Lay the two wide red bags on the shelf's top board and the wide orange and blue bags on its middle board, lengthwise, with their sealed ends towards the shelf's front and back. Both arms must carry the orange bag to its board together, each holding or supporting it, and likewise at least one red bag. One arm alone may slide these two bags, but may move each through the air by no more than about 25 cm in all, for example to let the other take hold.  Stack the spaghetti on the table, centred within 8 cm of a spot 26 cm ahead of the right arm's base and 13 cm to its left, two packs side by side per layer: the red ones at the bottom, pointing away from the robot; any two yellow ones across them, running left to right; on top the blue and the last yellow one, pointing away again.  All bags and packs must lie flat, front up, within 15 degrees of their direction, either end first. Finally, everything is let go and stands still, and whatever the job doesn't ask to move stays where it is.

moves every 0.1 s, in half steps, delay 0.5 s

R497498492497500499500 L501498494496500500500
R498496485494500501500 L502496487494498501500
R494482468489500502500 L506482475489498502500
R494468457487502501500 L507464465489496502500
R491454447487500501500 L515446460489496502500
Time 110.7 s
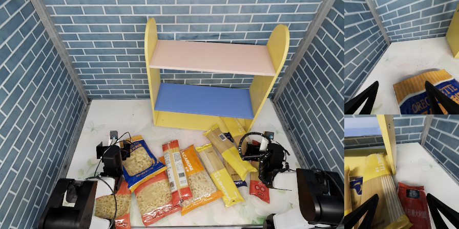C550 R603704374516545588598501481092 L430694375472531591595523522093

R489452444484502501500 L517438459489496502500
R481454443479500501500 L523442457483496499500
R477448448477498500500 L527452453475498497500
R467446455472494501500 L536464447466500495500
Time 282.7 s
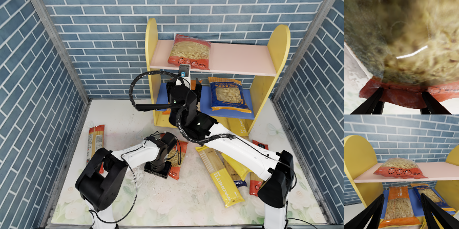C550 R513614391519501598598498481070 L484716345499600505594503466057

R525606423467494640500 L549478575553482479500
R523608422465492644500 L535484556549488481500
R514608428463492645500 L525490541543492483500
R515602437466492643500 L520488537535494485500
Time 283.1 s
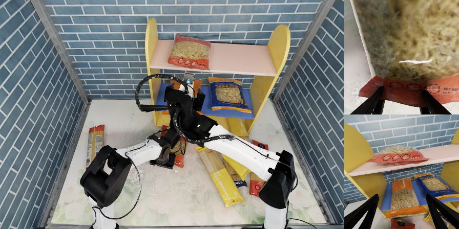C550 R514627389518514597596518480091 L489716358501597526597505478057

R510584444472492644500 L521480538531496485500
R515574448476496628500 L520482544525496487500
R518568453481496613500 L521484548522496486500
R514546465487498586500 L521484548519496488500
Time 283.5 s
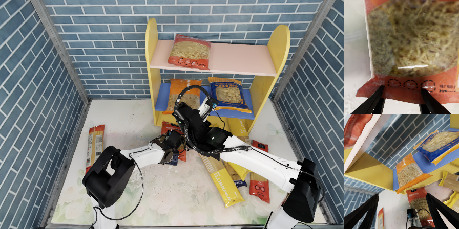C550 R519648377499537593570566474091 L493717365502590543599505484057

R510530475492500564500 L521486546517498489500
R495490492501498544500 L521484541517498489500
R488468500507498531500 L519484538515498491500
R489458505511498521500 L518484536515498491500
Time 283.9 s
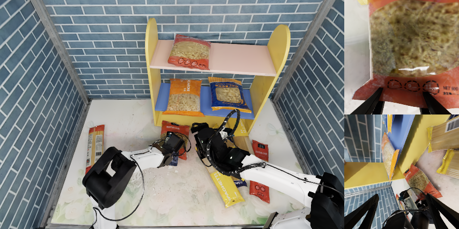C550 R527672367476549584524587456091 L493718366503587549599505485056

R495462503509500515500 L518484536515498491500
R499468503509500511500 L518484536515498491500
R499470503508500509500 L518484536515498491500
R501476502507500507500 L517484534515498491500
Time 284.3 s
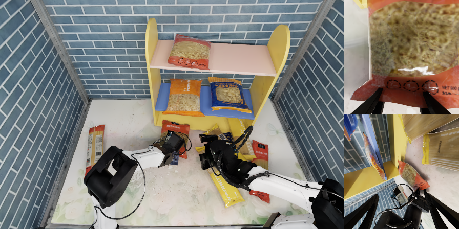C550 R530683362465550579502585447091 L494718368504586550599505485056

R501488502 L517484534515498491500
L517484534515498491500
L517484534515498491500
R502504499 L517484534515498491500
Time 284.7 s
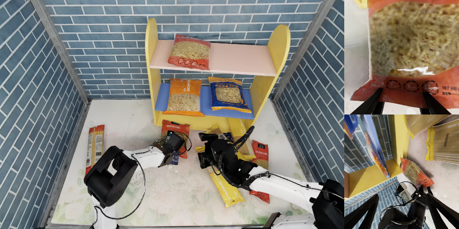C550 R529681363462546580497586449091 L494718368504586550599505485056

L517484534515498491500
L517484534515498491500
L517484534514498489500
L517484534515498491500
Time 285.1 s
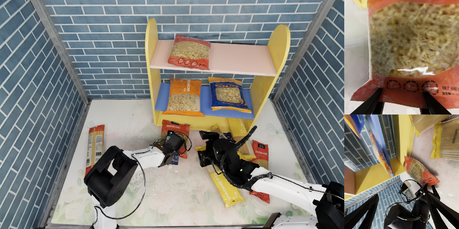C550 R529678363461543581495587451091 L494718368504586550599505485056

R498504501 L516484537515498491500
R494508501 L517484539515498491500
R489516505 L516484542514498489500
R481524507 L518482545514498489500
R476536510 L518474548515498491500
R474542511501502497500 L517466551517498489500
R469540510 L517450553517498489500
R468538508 L517434558519498488500
R469534510504502500500 L519414561516496488500
R470532512506502499500 L519396566518496487500
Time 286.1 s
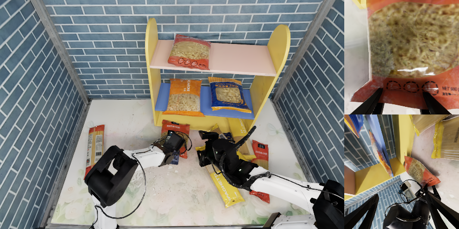C550 R528679364461543582494587452091 L494718368503587550599505485056

R470532512506502499500 L522386569513496487500
R470532512504502500500 L521384572509494488500
R470530512 L519392573504494488500
R470526512506504501500 L514410569501494490500
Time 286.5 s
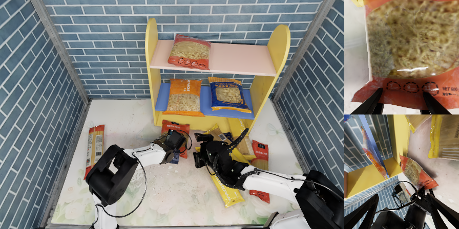C550 R525686365461544581495587451091 L494717368502589546599506484056

R473516510506504501500 L510440557502494492500
R477508509506502501500 L506460548502496492500
R482496509506502501500 L505478542506496494500
R486494508506502501500 L504484537509496492500
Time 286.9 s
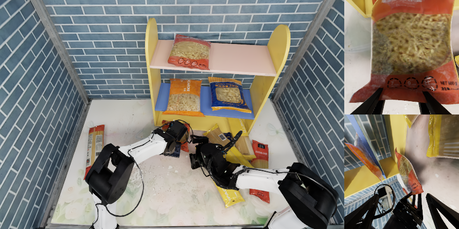C550 R521691367461543581496587452091 L496706370502592539599505484056

R488496507 L506488536512496493500
R487498506 L507488538514496492500
R489500505 L509488537514496492500
R489502505 L509488537514498492500
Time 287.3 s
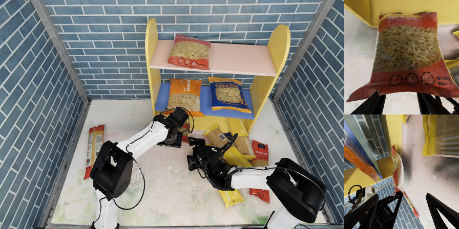C550 R519695367461543582496588452091 L497698374502594533599504485056

R489498505 L509486537515498491500
R492494505 L509486537515498491500
R496492505 L509486537515496491500
L509486537515496491500
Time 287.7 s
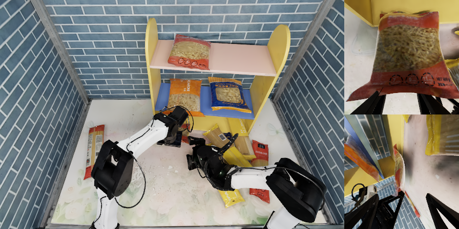C550 R518695368461541582495588453091 L496698374501595532599504485056

L510486539515496491500
L510486539515496491500
L510486539515496491500
R499508503494500499500 L509486537515496491500
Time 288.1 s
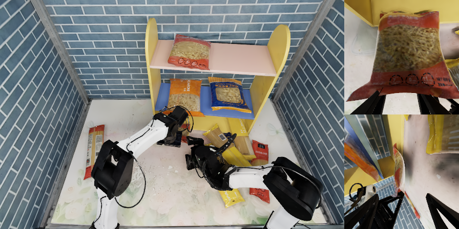C550 R517695368462541583495589454091 L496698374501595532599504485056

R497512507487498498500 L510486539515496491500
R491516527486498500500 L510486539515496491500
R487520543485498502500 L510486539515496491500
R484536557485498502500 L510486539515496491500
R484546562487498501500 L510486539515496491500
R484546550488498500500 L510486539515496491500
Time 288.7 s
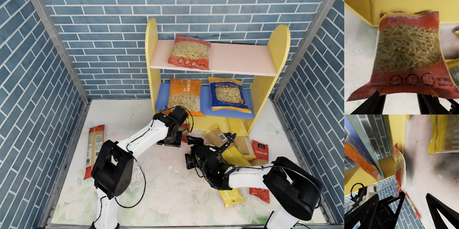C550 R516694369462541583495589454091 L496698374501595532599504485056

R485538537490498499500 L510486539515496491500
R489522521493498500500 L512486538515496491500
R492512510496496500500 L512486538515498491500
R497510502496496500460 L512486538515498491500
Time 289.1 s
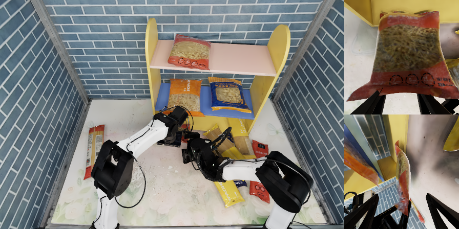C550 R513695377461543582494587451091 L496698374501595532599504485056

R496508498496494500460 L514486538515498491500
R498508497496494500460 L514486538517498489500
R498504497496496500460 L514486538515498491500
R499498498498498501460 L513486537515498491500
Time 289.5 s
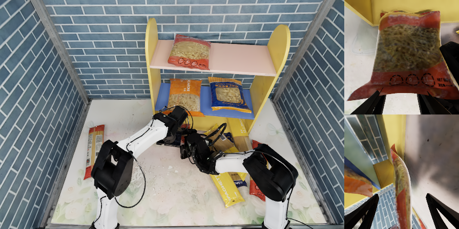C550 R512700384464545581493586449091 L496698374501595531599504485056

R499496498499498503464 L514486538515498491500
R501496497499498503465 L514486538515498491500
R501496497499498503465 L514486538515498491500
R501496497 L513486537515498491500
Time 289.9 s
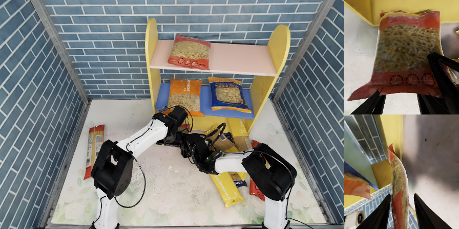C550 R511702383463547580495585448040 L496698374501595531599504485056

R501496497 L513486537515498491500
R498496497 L513488537515498491500
R498496497 L513488537515498491500
R500496496 L515488535515498491500
R501496497 L513488537515498491500
R500496496 L513488537515498491500
R500496496 L513488537515498491500
R500498496 L515488535515498491500
R501496497 L515488535515498491500
L513488537515498491500
L513488537515498491500
L512488535515498491500
L512488535515498491500
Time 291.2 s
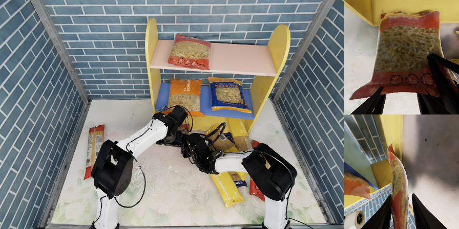C550 R511702383463547580495585448036 L496697374501595531599504485056

L512488535515498491500
L510488527515498491500
L506488517517496489500
L489486493515496491500
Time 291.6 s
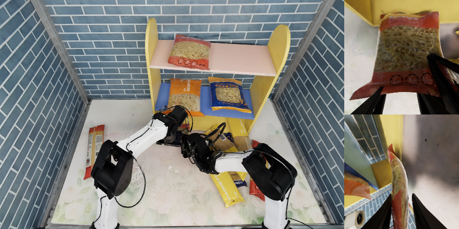C550 R511702383462547580495585448036 L496697374501595531599504485056

L471486469515496493500
L437480452511500495500
L409472441505504497500
L387456443501508497500
L379446446498512497500
R498500497 L374450456495514496500
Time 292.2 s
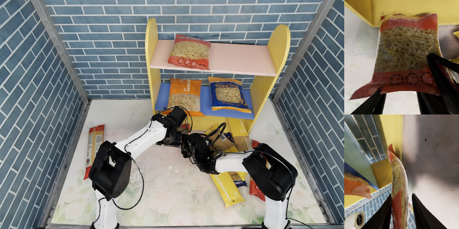C550 R512702383462547580494585448036 L495697374503594534599502485056

R497498492 L369464456493512497500
R499494475502504499490 L363492465487506498536
R499488456504506500490 L362516470483500499536
R498480433511506498490 L359542481479494497519
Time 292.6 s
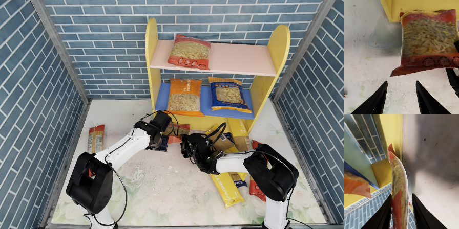C550 R512701383461547579494585447036 L479693369502592539599503487056

R498474421518508498490 L361560488478490495500
R503470411522510498490 L364576481476486491500
R508464406526512496490 L366582477477484489500
R508438415531510497490 L388570471483484487500
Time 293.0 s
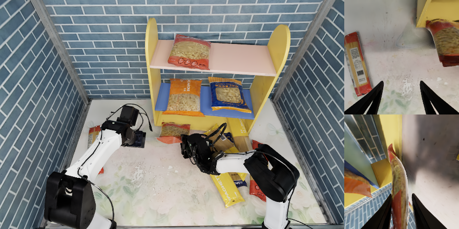C550 R512701381462547580494585447035 L452686370499591542600504493082

R506410426535508499490 L407558468487486487500
R509380454535506499490 L454540475492494486500
R514354477538508500490 L487528482494500487500
R519330500540512504490 L514516489496504486500
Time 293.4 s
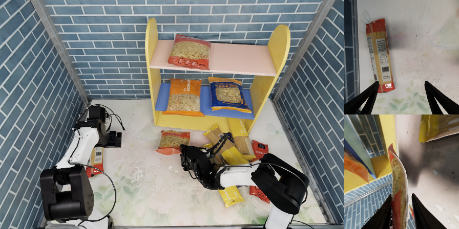C550 R511700365462546581499587450035 L422693370492594533600506508091

R521326508538514505490 L526510493497506488500
R518326514535512504490 L532506494499506487500
R515318517534510505490 L531506493499506487500
R519310519533510508490 L531504493499506487500
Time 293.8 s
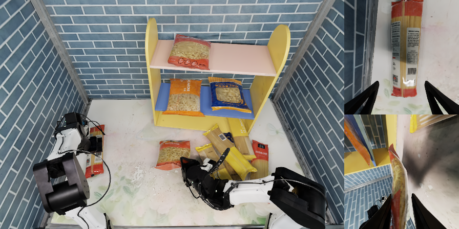C550 R510695349460542581508590458035 L402702366489596525598506520091

R528310518534510509490 L531504493498506489500
R539314518532510511490 L527504490498504489500
R549320519530510510490 L521504489497502492500
R560322521527510509490 L516506488497502495500
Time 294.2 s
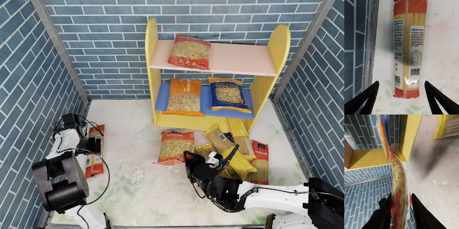C550 R513676347460533586511594469035 L401703366489596525598506520091

R565322521526508512490 L511504488
R564324517525506513490 L507498493
R564326512525502513490 L503494498
R565328509525502513490 L501492502
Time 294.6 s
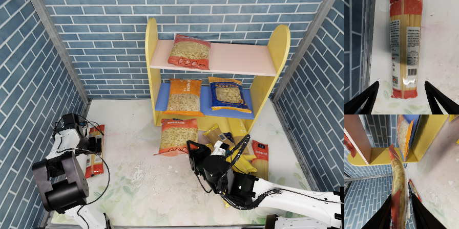C550 R516656347459524588512597479035 L403703366493596526598502519091

R568328507525500513490 L498492501
R571326505526500515490 L498494501
R570322503528498515490 L498496501
R570324503529500517490
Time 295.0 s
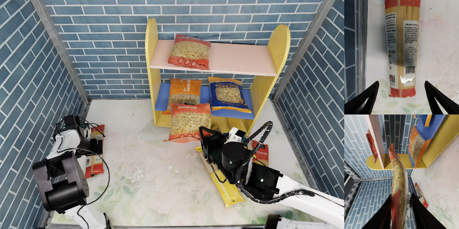C550 R526637349462519591512598485034 L405704365495597524598500518091

R569326502532502518490
R556348498529504517490
R541368498529504517490
R521398499526502515490
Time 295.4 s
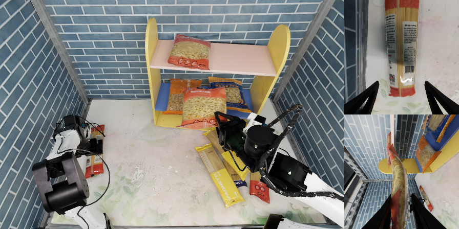C550 R537620351463515592512599489034 L405703365495597524598500518091

R508418502522498512490
R504426502522500512490
R504422502523500514490
R504418502526502515490
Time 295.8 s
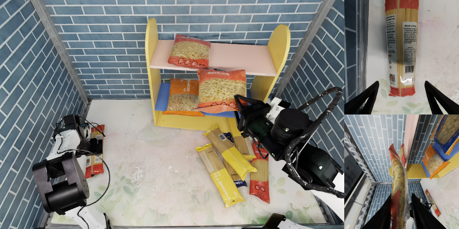C550 R548604352466509594509599494034 L405703365495597525598500518091

R507414503527502516490
R507418503525502517490
R507428500524502516490
R504440500521502515490
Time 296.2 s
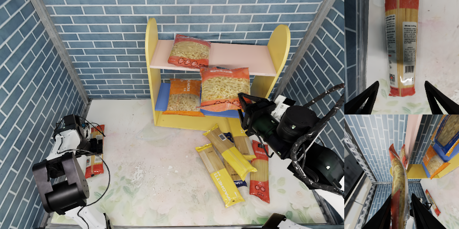C550 R550603352465510593510599493034 L405703365495597525598500518091

R502454499517502513490
R501466502514502510490
R500474500510500508490
R500484500506500506490
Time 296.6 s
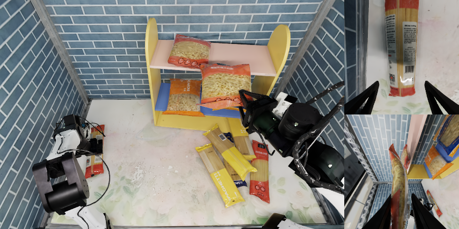C550 R550599352465507593509600496034 L405703365495597525598500518091

R500494500
hold
R498506501
R498506501
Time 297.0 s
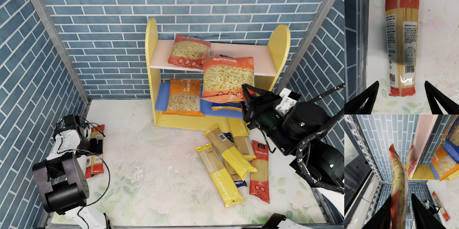C550 R550594352465499594504600502034 L405703365495597524598501518091

R498506501
R499506503
R498506501
R500506500
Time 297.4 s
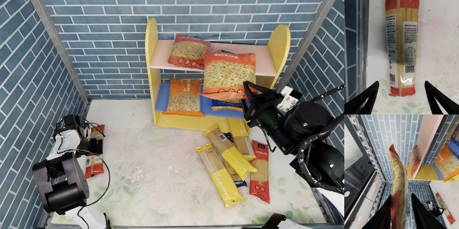C550 R550592352465496594502600505034 L405703365495597525598501518091

R500504500
R500504500
R500504500
R500504500
R503504508499498498490
R504504514499494498490
R515502535500490500490
R520498551500484500490
R536494569503488501490
R544484579506490501490
R546476582511490503490
R544466583514492503490
R534466585517492504490
R526466587518492503490
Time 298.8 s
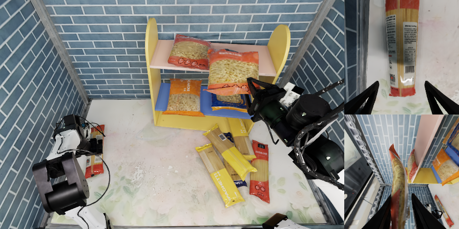C550 R556594360467499594503600502034 L405703365495597525598501518091

R514478583518492503490
R511488578518492503490
R505508558515494502490
R502518541513494502490
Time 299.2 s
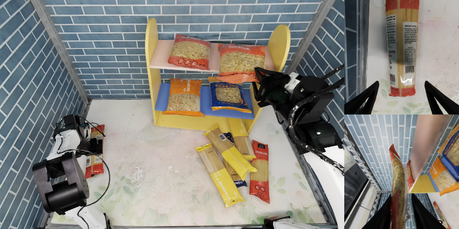C550 R567598377470503595503600498034 L405703365495597525598501518091

R500528519510496501490
R498544508503496501490
R499550506
R500544500498496501490
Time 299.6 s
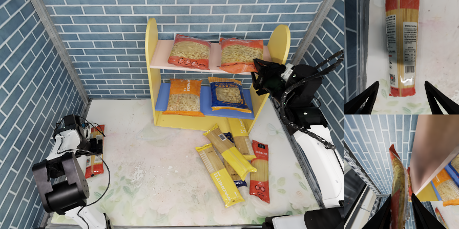C550 R571602393470502595502600498034 L405703365495597525598501518091

R502522496501498502490
R501518494
R502516492
R502516492
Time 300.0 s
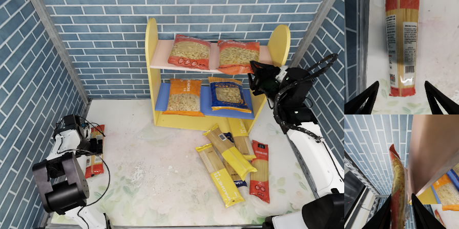C550 R572609398469501595501600499034 L405703365495597525598501518091

R502516492
R502514492
R502514492
R501514490
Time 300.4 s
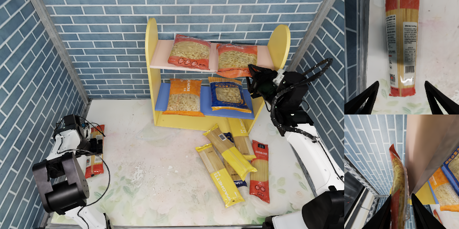C550 R572612399468500595501600500034 L405703365495597525598501518091

R501514490
R500514493493498500490
R500514496493498500490
R499512498493500500490
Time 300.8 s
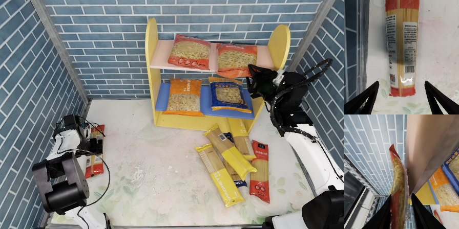C550 R572612399468500595501600500034 L405703365495597525598501518091

R499512498493500500490
R500512500493500500490
R500512500
R499512503
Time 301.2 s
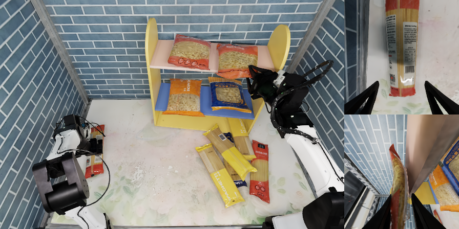C550 R572612398468499595500600501034 L405703365495597525598501518091

R499512503
R499512503
R499512503
R499512503
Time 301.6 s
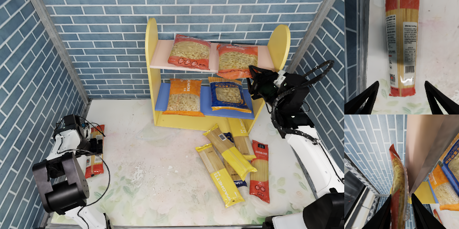C550 R572612397468499595500600501034 L405703365495597525598501518091

R499510503
R499512503
R499512503
R499512503
R499512503
R499512503
R499512503
R499512503497500499540 L500506507
